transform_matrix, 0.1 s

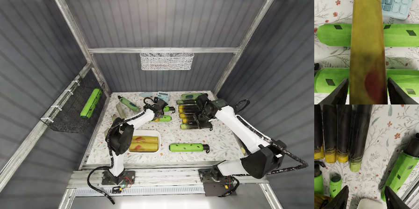R 276 -223 175, 15 -2 -99, -97 -21 -15, 54. L 425 63 86, 55 1 -83, 1 -100 -1, 55. Camera -53 57 795, 63 -1 -77, -2 -100 -1
right matrix: 0.203 -0.967 0.153 0.276 -0.978 -0.208 -0.015 -0.223 0.047 -0.147 -0.988 0.175; gripper: 0.054
left matrix: 0.833 0.008 0.553 0.425 0.004 -1.000 0.009 0.063 0.553 -0.006 -0.833 0.086; gripper: 0.055

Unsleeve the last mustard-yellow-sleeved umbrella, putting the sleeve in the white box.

right matrix: 0.205 -0.967 0.154 0.276 -0.978 -0.210 -0.016 -0.223 0.048 -0.147 -0.988 0.175
left matrix: 0.837 0.008 0.548 0.431 0.000 -1.000 0.015 0.063 0.548 -0.012 -0.837 0.077; gripper: 0.051
